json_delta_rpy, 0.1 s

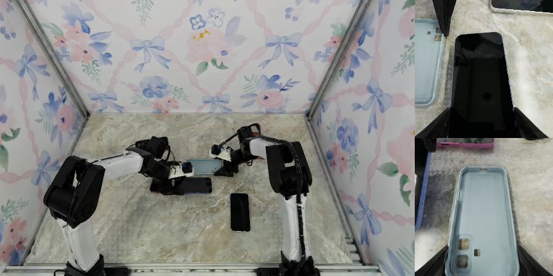R 425 -88 14, 1 76 -65, 100 -1 1, 74. L 320 54 47, -2 -63 -78, -100 0 3, 72. Camera -114 -45 872, 63 0 -78, 0 -100 0

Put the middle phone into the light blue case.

{"right": {"grip": 0.72}, "left": {"position": {"x": 0.3, "y": -0.3, "z": 0.0}, "grip": 0.64}}
